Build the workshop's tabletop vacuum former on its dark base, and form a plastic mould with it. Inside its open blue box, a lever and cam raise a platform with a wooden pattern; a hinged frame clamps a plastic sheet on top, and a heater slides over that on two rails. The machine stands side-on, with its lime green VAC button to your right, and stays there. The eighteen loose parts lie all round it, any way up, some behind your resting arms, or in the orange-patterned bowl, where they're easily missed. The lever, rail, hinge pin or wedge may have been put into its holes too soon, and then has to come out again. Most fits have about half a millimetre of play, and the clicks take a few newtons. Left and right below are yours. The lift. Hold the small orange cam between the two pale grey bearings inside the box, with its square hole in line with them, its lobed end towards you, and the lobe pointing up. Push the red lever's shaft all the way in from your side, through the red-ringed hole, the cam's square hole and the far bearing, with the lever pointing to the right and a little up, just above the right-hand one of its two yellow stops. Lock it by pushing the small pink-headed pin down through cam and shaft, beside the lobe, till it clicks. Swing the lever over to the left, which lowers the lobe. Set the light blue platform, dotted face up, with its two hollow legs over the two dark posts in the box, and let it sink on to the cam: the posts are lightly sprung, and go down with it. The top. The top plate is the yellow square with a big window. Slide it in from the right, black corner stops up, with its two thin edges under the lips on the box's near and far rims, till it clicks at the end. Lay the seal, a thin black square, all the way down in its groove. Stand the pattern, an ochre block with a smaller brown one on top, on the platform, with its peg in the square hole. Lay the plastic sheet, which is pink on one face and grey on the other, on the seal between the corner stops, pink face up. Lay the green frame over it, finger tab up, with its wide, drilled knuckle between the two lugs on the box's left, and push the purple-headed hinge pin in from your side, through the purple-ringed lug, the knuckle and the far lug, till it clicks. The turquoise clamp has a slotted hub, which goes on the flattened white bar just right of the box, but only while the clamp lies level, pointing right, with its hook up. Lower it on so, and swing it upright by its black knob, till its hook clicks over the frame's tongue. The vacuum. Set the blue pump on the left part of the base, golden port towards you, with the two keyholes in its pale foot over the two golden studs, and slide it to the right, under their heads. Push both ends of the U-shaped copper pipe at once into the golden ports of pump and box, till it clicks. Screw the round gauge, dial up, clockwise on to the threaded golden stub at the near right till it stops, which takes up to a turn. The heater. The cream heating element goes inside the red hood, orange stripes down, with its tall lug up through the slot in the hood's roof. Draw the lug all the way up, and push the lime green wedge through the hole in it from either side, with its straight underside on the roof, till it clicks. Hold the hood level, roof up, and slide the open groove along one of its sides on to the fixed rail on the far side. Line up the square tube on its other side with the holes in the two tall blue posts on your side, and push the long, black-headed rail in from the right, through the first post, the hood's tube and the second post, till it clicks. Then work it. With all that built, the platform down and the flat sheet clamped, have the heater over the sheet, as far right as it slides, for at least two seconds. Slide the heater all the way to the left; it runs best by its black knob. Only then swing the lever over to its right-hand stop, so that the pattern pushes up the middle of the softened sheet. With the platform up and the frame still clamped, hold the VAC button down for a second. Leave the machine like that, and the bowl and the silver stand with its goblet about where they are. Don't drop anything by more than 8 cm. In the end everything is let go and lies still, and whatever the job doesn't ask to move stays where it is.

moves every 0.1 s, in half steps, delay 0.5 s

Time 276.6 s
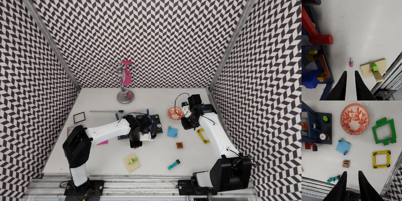C551 R552682351499597524597496523028 L481705331500600500516500401018

L506516508
L502518505
L502516505
L502514505
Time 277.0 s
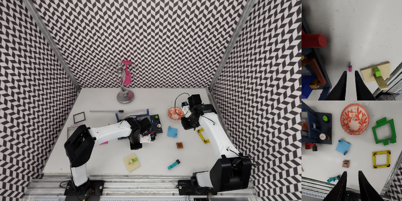C551 R552682351499597524597495523028 L480710330499600499516499401018

L502512505
L501514504
L501514504
L501510504
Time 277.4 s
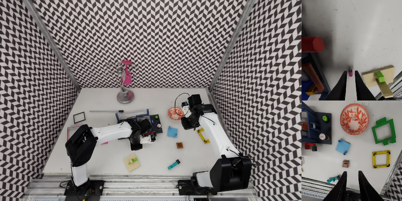C551 R552682351499597524597495523028 L481713330500600500516500401018

L501504504
L501502504
hold
hold
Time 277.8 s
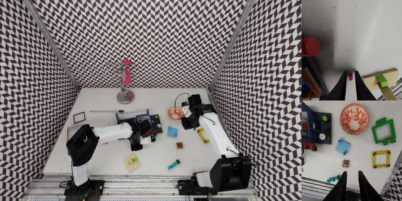C551 R552682351499597524597495523028 L481715330500600500516500401018

hold
hold
L500500500499498502495
L500500500499498502495
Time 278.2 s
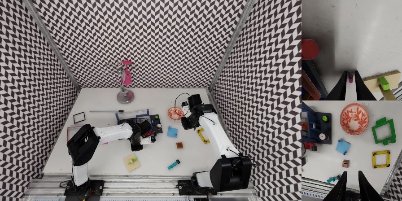C551 R552682351499597524597495523028 L481716331500600500516500401018

hold
hold
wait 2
L500496500500500500495
L500498500500500500495
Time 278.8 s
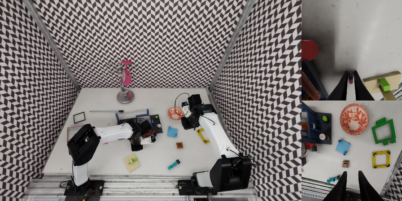C551 R552682351499597524597495523028 L481717331500600500516500401014

hold
hold
hold
hold
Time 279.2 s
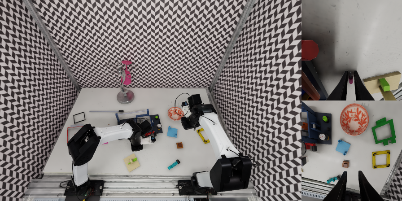C551 R552682351499597524597495523028 L481717331500600500517500401013

hold
L501498503
L501498503
L504498501
L504498501
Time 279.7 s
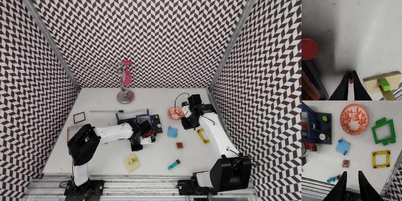C551 R552682351499597524597495523028 L481717331499600500517500401010

L502498501501502498491
L500498500500500500491
L500500500500502500492
L500500500500502500492
L500500500500500500492
L500482500
L498464499
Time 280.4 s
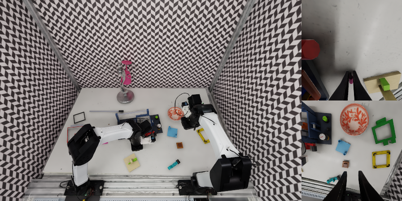C551 R552682351499597524597495523028 L481716331500600500517500401009

L501448498
L499438496500502500492
L498450493
L496462494
L494476492
L498482495
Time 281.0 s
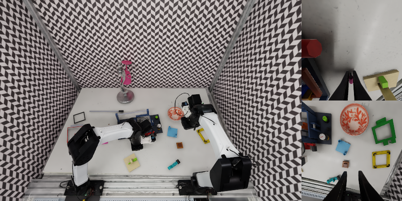C551 R552682351499597524597495523028 L481715331499600500517500401009

L501482498
L503482499
L503482499
L504488499
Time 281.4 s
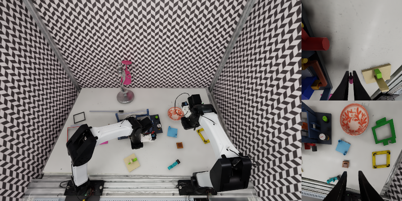C551 R552682351499597524597495523028 L481710331498600499517499401009

L503494499
hold
hold
hold
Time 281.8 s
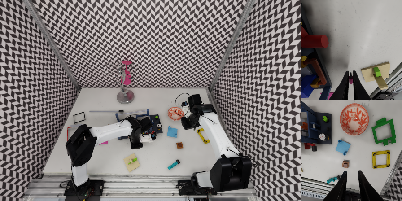C551 R552682351499597524597495523028 L481709331498600499517499401009

L502510501
L502518501
L502526501
L502534501
L497542501
L494548500
L494552500
L494554500
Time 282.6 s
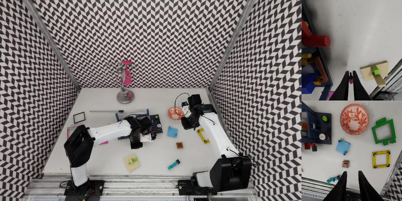C551 R552682351499597524597495523028 L481708331500600500517500401009

L494548500
L494542500
L492534499497500503514
L491532497497500503512
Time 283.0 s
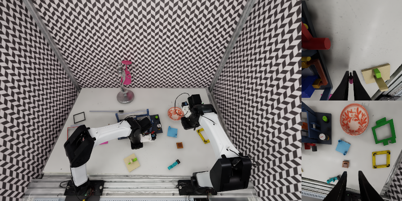C551 R552682351499597524597495523028 L482709331501600501517501401009

L489532496496498505510
L491530497
L492526499
L494518500
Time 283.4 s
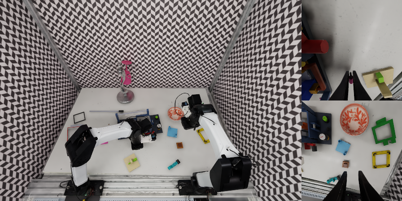C551 R552682351499597524597495523028 L482712331502600502517501401009

L496492499
L498470499
L501452498
L503438499500502500500
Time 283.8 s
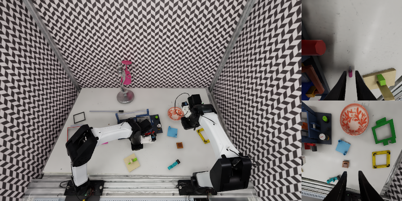C551 R552682351499597524597495523028 L482714331501600501517501401020

L504426499
L502420501
L496434499
L497448497
